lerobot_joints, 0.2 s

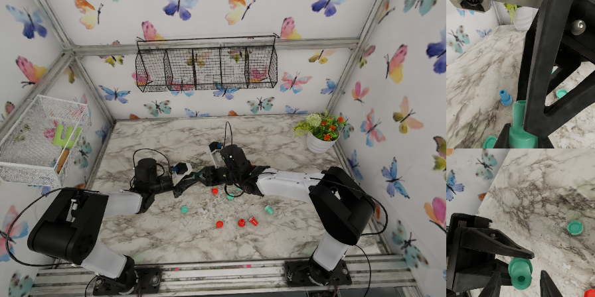R joints 44 100 58 8 -20 34, 307 65 138, 33 79 -51, 48 -61 -63, 37. L joints -15 92 30 35 48 31, 310 93 116, 38 -87 -31, -92 -34 -17, 25. Camera -101 -6 808, 62 -1 -78, -4 -100 -1
{"right_j1.pos": 43.8, "right_j2.pos": 100.3, "right_j3.pos": 58.0, "right_j4.pos": 8.3, "right_j5.pos": -20.1, "right_j6.pos": 33.6, "right_grip.pos": 40, "left_j1.pos": -14.7, "left_j2.pos": 92.3, "left_j3.pos": 29.8, "left_j4.pos": 35.3, "left_j5.pos": 48.5, "left_j6.pos": 30.5, "left_grip.pos": 27}

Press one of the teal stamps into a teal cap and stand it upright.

{"right_j1.pos": 43.9, "right_j2.pos": 101.3, "right_j3.pos": 58.7, "right_j4.pos": 9.3, "right_j5.pos": -19.8, "right_j6.pos": 34.0, "right_grip.pos": 34, "left_j1.pos": -14.7, "left_j2.pos": 92.3, "left_j3.pos": 29.8, "left_j4.pos": 35.3, "left_j5.pos": 48.5, "left_j6.pos": 30.5, "left_grip.pos": 0}
